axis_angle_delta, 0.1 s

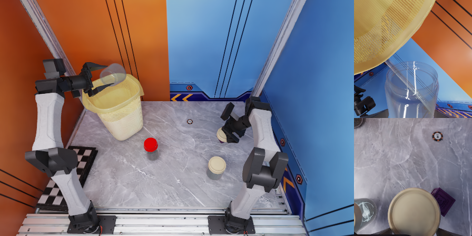R 360 -342 154, 25 43 -87, 87 -50 1, 69. L 487 229 429, 66 -67 -33, 65 29 70, 70. Camera -126 -67 881, 64 0 -77, 0 -100 0

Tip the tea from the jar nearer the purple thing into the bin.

right position: 0.0 0.0 0.0; rotation: -0.17 -0.97 0.17 0.1; gripper: 5.9
left position: 0.1 0.3 -0.8; rotation: 0.69 -0.72 -0.10 15.2; gripper: 6.0
